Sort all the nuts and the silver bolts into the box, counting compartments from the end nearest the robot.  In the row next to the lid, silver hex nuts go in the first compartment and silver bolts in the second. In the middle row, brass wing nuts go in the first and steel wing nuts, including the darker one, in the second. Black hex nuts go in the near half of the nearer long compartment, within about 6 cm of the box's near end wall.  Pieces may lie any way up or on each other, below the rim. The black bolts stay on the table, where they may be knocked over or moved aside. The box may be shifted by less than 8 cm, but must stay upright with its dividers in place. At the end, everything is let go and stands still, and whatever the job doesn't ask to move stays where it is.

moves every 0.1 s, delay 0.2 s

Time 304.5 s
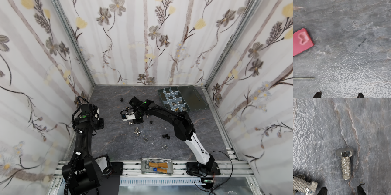C551 R477709362463593505484488598030 L420690345496592538599498515040

R499496501
R499496501
R500497501
R494506505
R488517509500500500500
R487526510499500499500
R489538509497500496500
R496542504496500495500
R499537502496500495500
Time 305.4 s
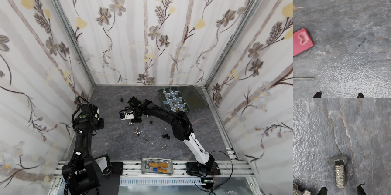C551 R473710364461592506484486598030 L420690345496592538599498515040

R501524500497500496500
R500515501
R500510501
R501510500
R501512500
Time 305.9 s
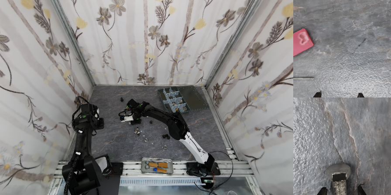C551 R472719365464593504483489598030 L420690345496592538599498515040

R502512499498500497500
R503509499
R503504499
hold
R500498501
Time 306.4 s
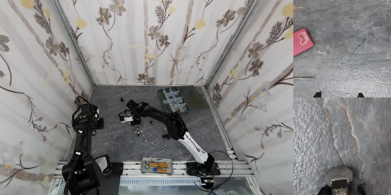C551 R472722364466594502483491598030 L420690345496592538599498515040

R500498501
R499498501
R499498501
R499498501
hold
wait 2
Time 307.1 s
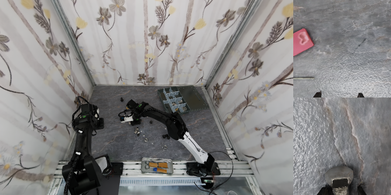C551 R472721364466594502483492598030 L420690345496592538599498515040

hold
R501500500500500500470
R501501500500500500470
R501501500500500500486
R501501500500500500486
R501501500500500500486
R501486500502500502490
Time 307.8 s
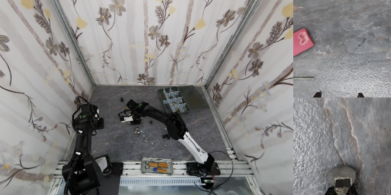C551 R472721364466594502483491598015 L420690345496592538599498515040

R502472500503500504490
R504452501506500506490
R505432503508500509490
R519429514510500507490
R535434523511499504490
R559452534510499498490
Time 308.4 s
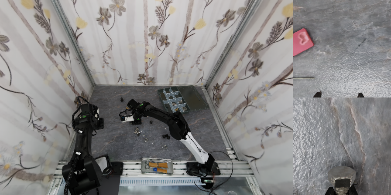C551 R474715363464593503483490598015 L420690345496592538599498515040

R578468542509500493490
R587477544509500490490
R587477542509499489490
R584473539510497490490
R582472537510496490490
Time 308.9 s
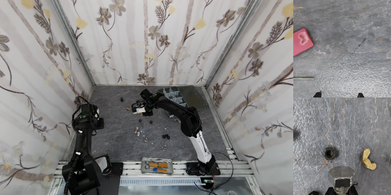C551 R499704376469595510484484597015 L420690345496592538599498515040

R584474536509497489490
R585478536508497489490
R586483535507497488490
R586483535506497488490
R585484537506496488490
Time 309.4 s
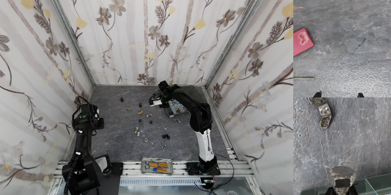C551 R532700391481597516483481597015 L420690345496592538599498515040

R583488539506496488490
R579499536503495488490
R576509530500495488490
R559510521499495489490
R544505514500495491490
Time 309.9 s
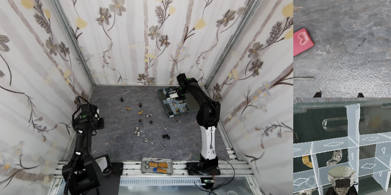C551 R569697409492597523481476595015 L420690345496592538599498515040

R523499506500496494490
R510497502501496496490
R504497500500497497490
R504499499500498497490
R504499500
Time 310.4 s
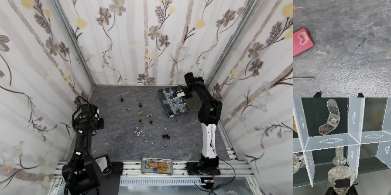C551 R580698412496597523477477595015 L420690345496592538599498515040

R504499500
R504498500
R503498500
R502498500
hold
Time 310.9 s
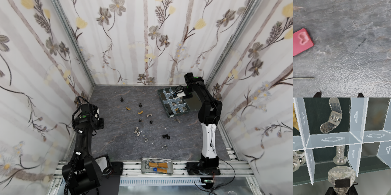C551 R581698412498597523475478594015 L420690345496592538599498515040

hold
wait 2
R499511498497501500490
R498523497494501500490
R499537497491500499490
R499547497490500499490
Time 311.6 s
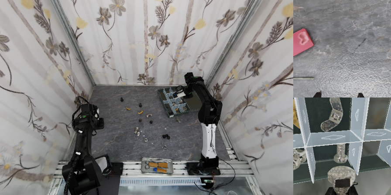C551 R581699412499598522475478594015 L420690345496592538599498515040

R499542497491500499490
R498532498493500500490
R498517499496501500490
R498507500
R498501499500500500514
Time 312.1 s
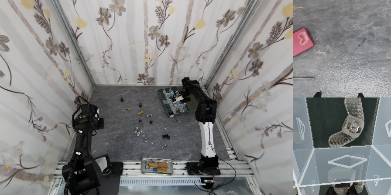C551 R581714411499599511475489596015 L420690345496592538599498515040

R498501499500500500508
R498502498499500500506
R498502497
R498502497
R498502498
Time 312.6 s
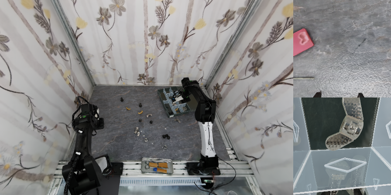C551 R581715411499599511475489596023 L420690345496592538599498515040

R499501499
R499501499
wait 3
R500486499503501501500
R500471499506501501500
R499454498509501501515
R498436498513501502515
R485438487511502502509
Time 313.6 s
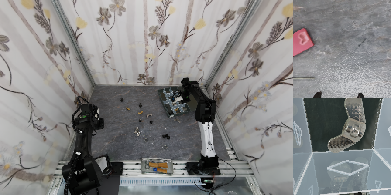C551 R581714410499599510475490596026 L420690345496592538599498515040

R474452473506503503500
R456475454500505503500
R446491443496507503500
R441495439496508503500
R441491442499509504500
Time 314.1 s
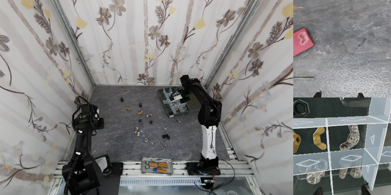C551 R571700400498599514477486596038 L420690345496592538599498515040

R443490443501509504500
R444490443502509505500
R444494444502508505500
R444497444502508505500
R443501444502507505500
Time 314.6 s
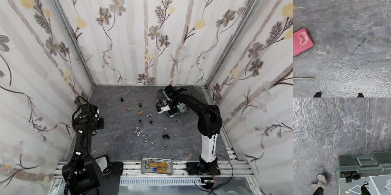C551 R544701373498600506480493598038 L420690345496592538599498515040

R443503443502507505500
R443504444502506506500
R443504444502506507500
R446504448502506507500
R448504452502506508500
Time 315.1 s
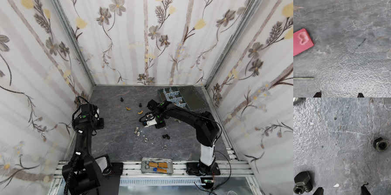C551 R516706345496600505480495598038 L420690345496592538599498515040

R461504465502507507500
R471506477501507505500
R485507491500507503500
R493506500500505502500
R496502505501504502500
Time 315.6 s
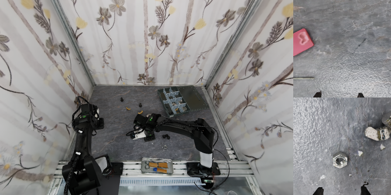C551 R501707329491599506481492598038 L420690345496592538599498515040

R497500505501502502500
R497500505501502502500
R497500505
R497500504
R498500503
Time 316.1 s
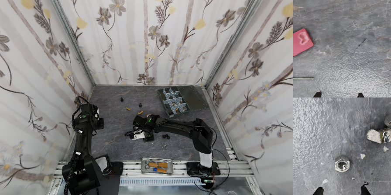C551 R500708329491599507485492598038 L420690345496592538599498515040

R499500503
R500500502
hold
hold
hold
